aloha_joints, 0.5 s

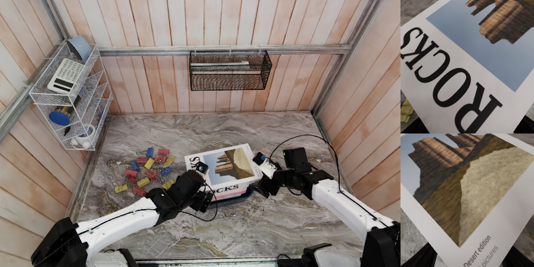R joints 12 72 43 -25 -29 -33, 287 -159 119, 39 59 -71, 82 -57 -2, 72. L joints -50 74 44 -19 -12 -11, 249 61 122, 57 -37 -73, -56 -83 -2, 87. Camera -118 60 886, 64 -1 -77, -3 -100 -1
[-0.866, 1.286, 0.771, -0.331, -0.208, -0.188, 0.99, 0.210, 1.253, 0.742, -0.432, -0.509, -0.585, 0.82]

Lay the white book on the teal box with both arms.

[-0.942, 1.203, 0.695, -0.253, -0.219, -0.249, 0.97, 0.257, 1.165, 0.656, -0.368, -0.529, -0.555, 0.80]
